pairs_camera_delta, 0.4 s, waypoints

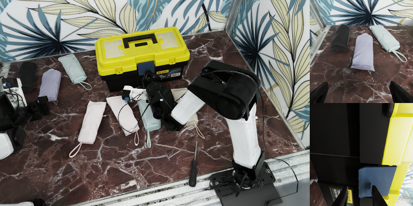R -24 -102 808, -24 -72 65, -6 -66 -75, 36. L -429 -4 728, -19 -43 88, 97 -21 11, 93. Camera 722, 0 -56 -83

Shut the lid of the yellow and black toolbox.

R: position x=+13 y=+33 z=-45 rotation rx=-2.2 ry=+0.3 rz=+0.1 grip=+41 | L: position x=+0 y=+0 z=+0 rotation rx=+0.1 ry=-0.1 rz=-0.1 grip=+1
